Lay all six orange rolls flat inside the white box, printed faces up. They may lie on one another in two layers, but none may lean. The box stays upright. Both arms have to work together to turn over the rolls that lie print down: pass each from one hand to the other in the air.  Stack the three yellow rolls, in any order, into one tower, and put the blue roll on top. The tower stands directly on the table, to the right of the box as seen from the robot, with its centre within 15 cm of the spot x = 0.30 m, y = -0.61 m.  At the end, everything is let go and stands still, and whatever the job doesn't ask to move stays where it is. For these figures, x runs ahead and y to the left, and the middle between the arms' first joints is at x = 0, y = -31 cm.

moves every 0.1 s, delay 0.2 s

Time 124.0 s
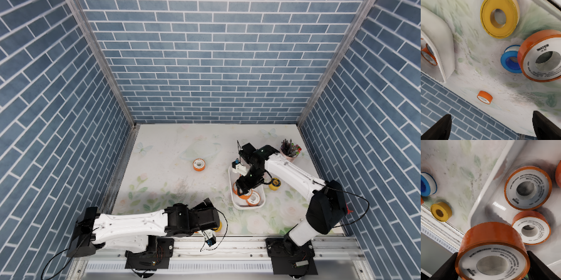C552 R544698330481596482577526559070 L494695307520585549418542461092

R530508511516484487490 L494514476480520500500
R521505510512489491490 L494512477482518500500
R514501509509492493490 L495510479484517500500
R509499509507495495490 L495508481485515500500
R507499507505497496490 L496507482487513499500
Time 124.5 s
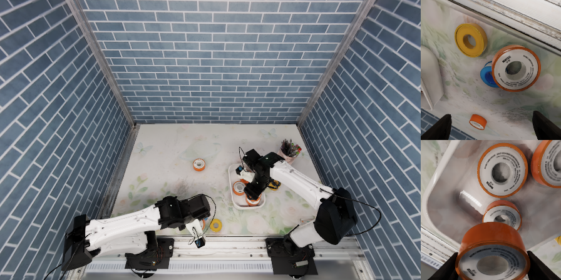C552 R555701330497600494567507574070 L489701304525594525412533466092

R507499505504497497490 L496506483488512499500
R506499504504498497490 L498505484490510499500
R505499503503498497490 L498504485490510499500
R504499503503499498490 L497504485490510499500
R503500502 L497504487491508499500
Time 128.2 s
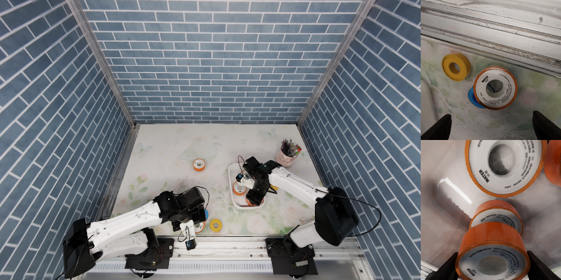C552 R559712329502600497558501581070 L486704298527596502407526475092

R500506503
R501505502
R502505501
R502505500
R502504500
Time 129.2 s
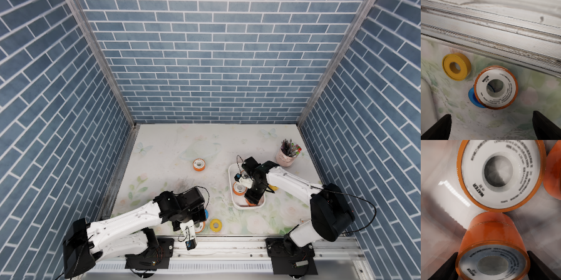C552 R557715332501600498557501582076 L486704298527596502407527475092

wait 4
R500481501
R499462502
R508447498500506500500
R517442492500512500500
R532447481499518499500
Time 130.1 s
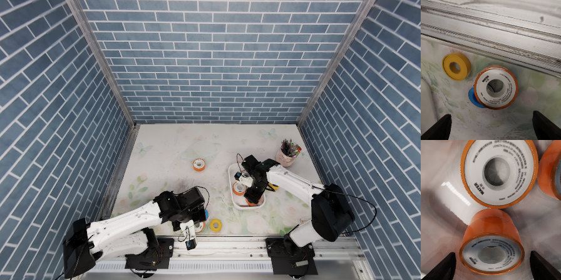C552 R557713332502600498557501582080 L486704298527596502407527475092

R539452474497521499500
R542463472497521499500
R542471472497520499500
R532480476497516499500
R531485477497515499500
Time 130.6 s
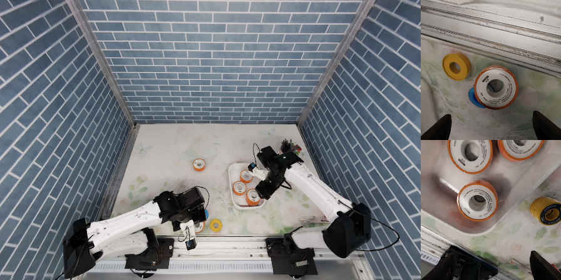C552 R567694330500600500571500570080 L486704298527596502407527475092

R530489478498514499500
R531491479498514500500
R521493482499509500500
R516498484498506500500
R513502486498504500500
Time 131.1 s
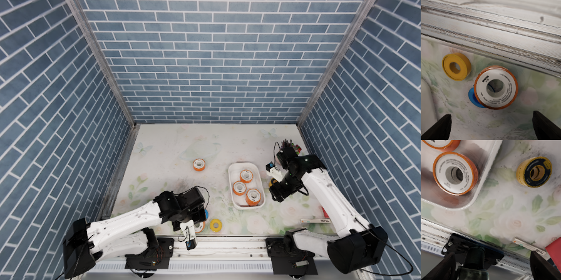C552 R582688324500600499586500551080 L486704298527596502407527475092

R514503487498505500500
R512501488499504500500
R510500490500503500500
R509500491
R508501491500502500500
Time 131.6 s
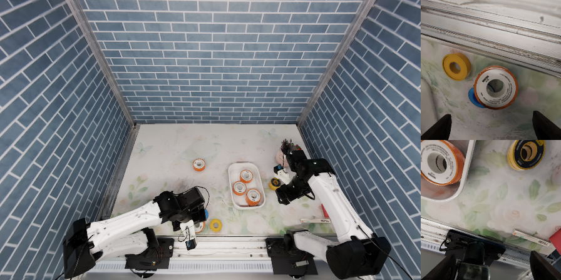C552 R587688320500600498590501544080 L486704298527596502407527475092

R508501491500502500500
R507501492500502500500
R505500494
R502499495
R500499496
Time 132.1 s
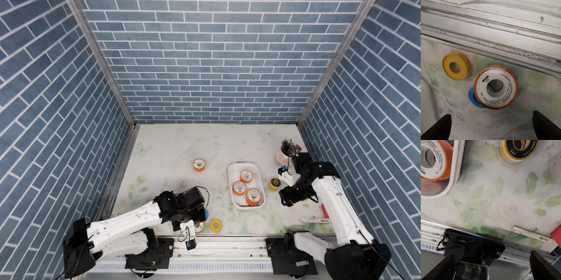C552 R591689318500600498592500540080 L486704298527596502407527475092

R500499496
R500499496
R500499496
R500499496
R500499497
R500500498
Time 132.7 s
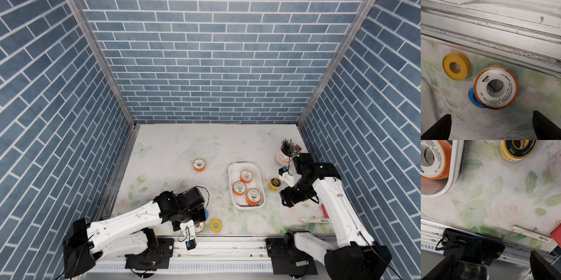C552 R591689318500600499592500540080 L486704298527596502407527475092

hold
hold
hold
L503514500
L505529500499499502500
L507543499499499503500
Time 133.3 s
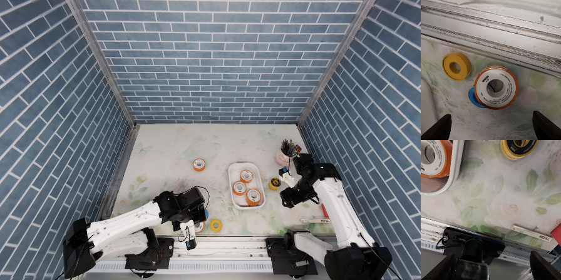C552 R591689317500600498592500540080 L486704298527596502407527475092

L504538499499498503500
L505528501
L507522503501498498500
L504517501
L500513499
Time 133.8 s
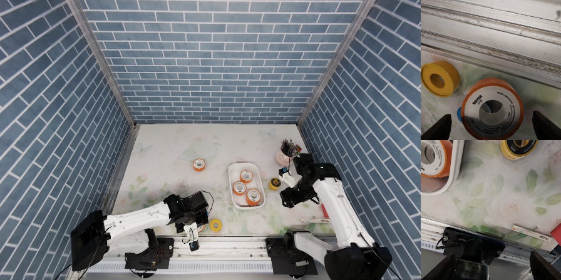C552 R591689317500600498592500540080 L488716299524597501406523475092

L499507499
L498506498
L496506497
L495507496
L495506497
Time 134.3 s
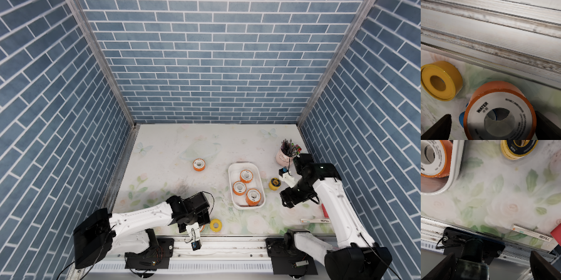C552 R591689317500600498592500540080 L490718299526597502407526475092

L497503498
hold
hold
L499500500500500500460
L500500500500500500460
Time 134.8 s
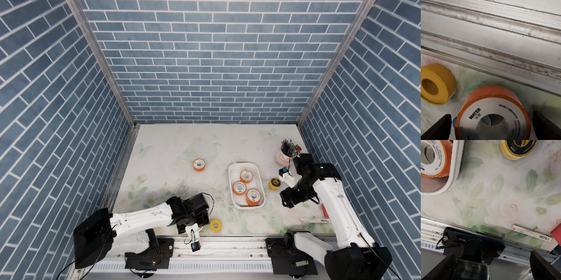C552 R591689317500600498592500540080 L489720299524597501406524474092

L500500500500500500460
L500500500500500499460
L500500500500500499460
L500500500500500500460
hold
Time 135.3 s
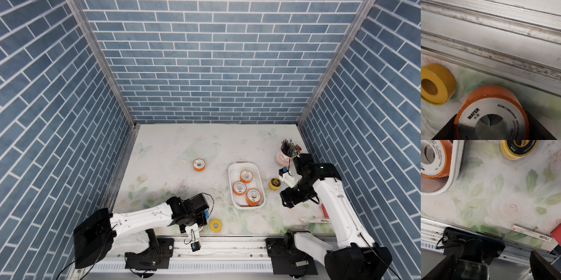C552 R591689317500600498592500540080 L489720299524597501407524474071

hold
L501481501
L502462502500499500490
L511453509498492499490
L519454515496486498490
L519469517493482500490
L518480518491480501490
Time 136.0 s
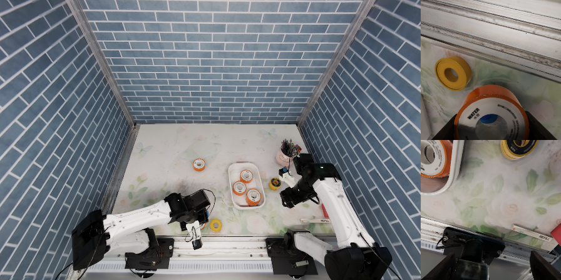C552 R591689317500600498592500540080 L491712300526597502407525473071

L520483518490479501490
L524481519490479499490
L527480520491479498490
L528481521491479497490
L528485521491479497490
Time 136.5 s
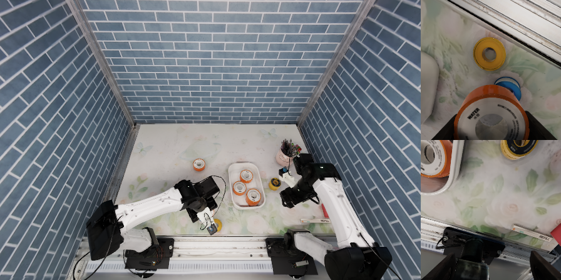C552 R591689317500600498592500540080 L499703308525597502416523451071

L528488522490479497490
L529491522490479498490
L530492522490479498490
L530492522491479497490
L530492523491479497490
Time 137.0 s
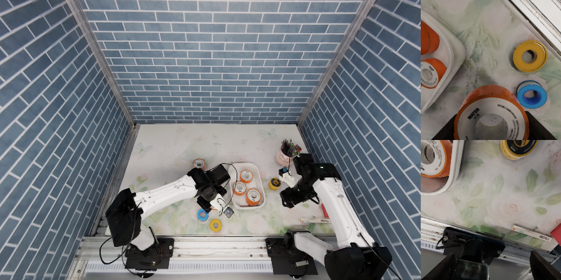C552 R591689317500600498592500540080 L511699319526596501433519428071

L529492524491479497490
L530492524491479497490
L529493524491479497490
L529494523491479497490
L529497523490479498490
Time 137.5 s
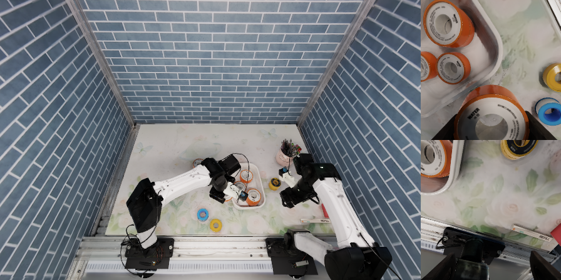C552 R591689317500600498592500540080 L521698328528596501452515414071

L529500523490479498490
L527503523490479498490
L524504521491480498490
L518503516492484498490
L515502513493487498490
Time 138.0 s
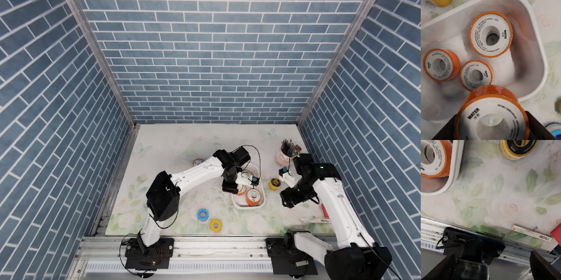C552 R591689317500600498592500540080 L534698338531595500477508403071

L513501512494489498490
L513501512495490498490
L512502511496491499490
L510502509496493499490
L509502508496493499490
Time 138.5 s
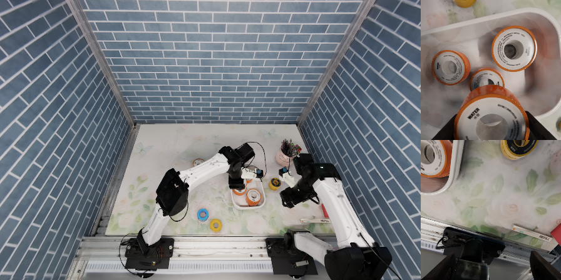C552 R591689317500600498592500540080 L539699343532595500492503400071

L508501508496494499490
L509501509496494499490
L507501508497495499490
L504502506497497499490
L502501503498498499490
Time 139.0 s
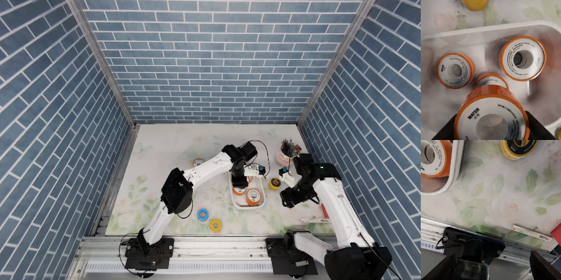C552 R591689317500600498592500540080 L542700345532595500499501400071

L502501503
L503501504
L503500504
L503500504
L502500502
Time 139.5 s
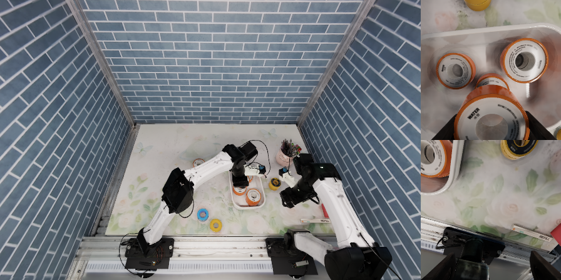C552 R591689317500600498592500540080 L542700346532595500501499400071

hold
hold
hold
L499514497500500501490
L497529495500500502490
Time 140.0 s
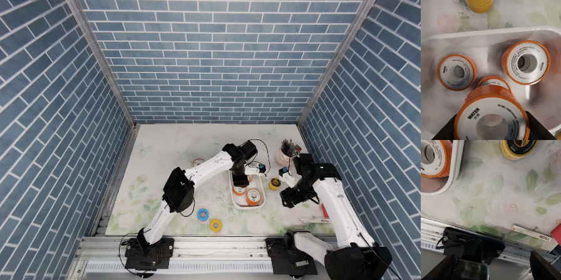C552 R591689317500600498592500540080 L543700346533594499501499400071

L496543493500500503490
L498532494
L505519501503500499490
L509513506505500497490
L506511504504500499490
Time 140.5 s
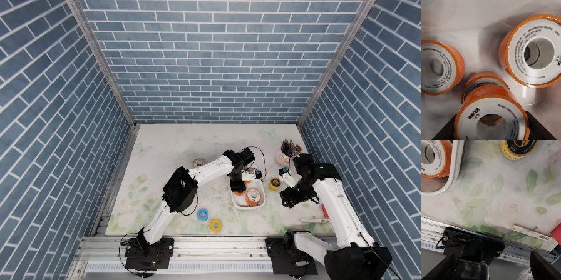C552 R591689317500600498592500540080 L540712344528596496502495400071

L502512501
L500509499
L499507499
L499507499
L499507498
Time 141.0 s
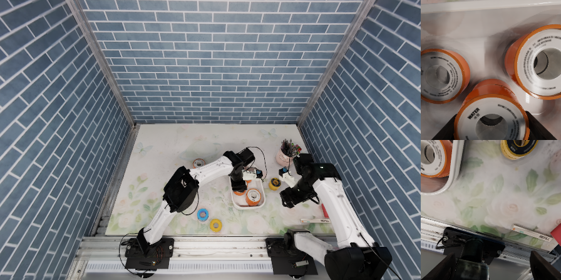C552 R591689317500600498592500540080 L542713346531595498503497400071

L499506498
L499504499
L499502500501500500522
L499501501500500500522
L499500500500500500520
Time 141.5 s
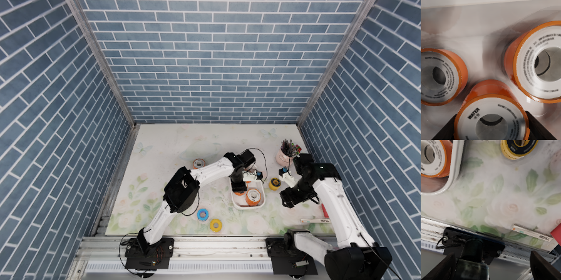C552 R591689317500600498592500540080 L542715345530595499502498400071

L500498501
L500498501
L500498501
L501483501
L503468501
L503462502
L495460504500498499500
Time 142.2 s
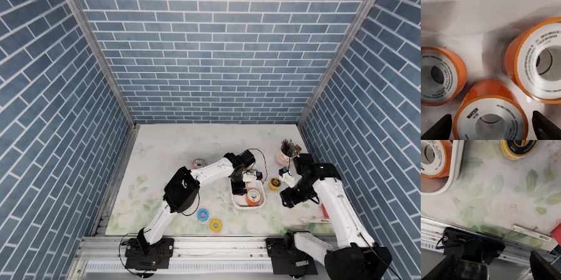C552 R591689317500600498592500540080 L542714345530595499502498400091

L482465503498496501500
R488503497 L468476507498492501500
R475506494 L460477517499488498500
R465509492500501500500 L455477523501486495500
R472506494501504500500 L468478520503489494500
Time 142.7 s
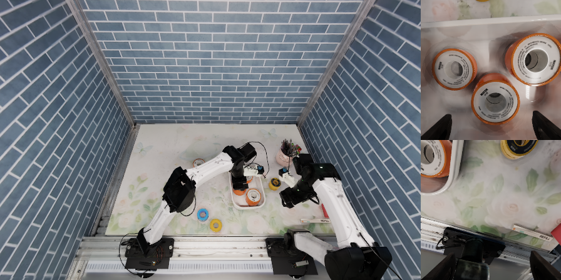C552 R590690317501600497591500541080 L540705348530595500506498400091

R471506494502507501500 L473481519504489493500
R466507493503508501500 L474485519504489492500
R458509491503506501500 L467488521504487492500
R466506494502507502500 L473486521504489493500
R466507495502509502500 L474485523505489492500
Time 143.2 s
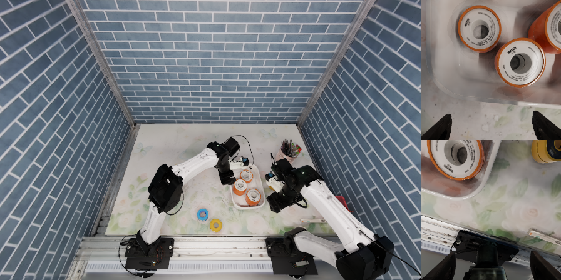C552 R577693313503600497590499544080 L524703354531595505522498402091

R464509495501509502500 L474487522505489491500
R457511492501507501500 L467491522504488492500
R465508494501507502500 L474489520504490492500
R465508495502508502500 L476488522505490492500
R462507494502507503500 L476489520505490491500
